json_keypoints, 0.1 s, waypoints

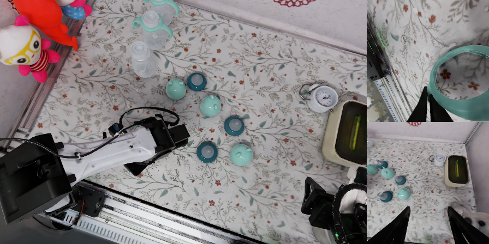R 236 -302 231, 69 6 -72, 9 -100 0, 72. L 158 157 32, -24 31 -92, 86 -37 -35, 6. Camera 156 7 762, 22 6 -97, 31 -95 1
{"right": {"points": [153.8, -310.2, 317.7, 231.9, -256.9, 230.7, 240.5, -348.0, 230.8]}, "left": {"points": [186.3, 118.9, 141.9, 169.3, 151.8, 27.0, 146.5, 161.5, 36.2]}}

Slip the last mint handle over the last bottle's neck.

{"right": {"points": [154.2, -310.7, 318.2, 231.8, -256.4, 231.3, 241.1, -348.0, 231.1]}, "left": {"points": [208.4, 157.0, 184.0, 216.1, 154.9, 63.8, 200.5, 167.4, 64.3]}}
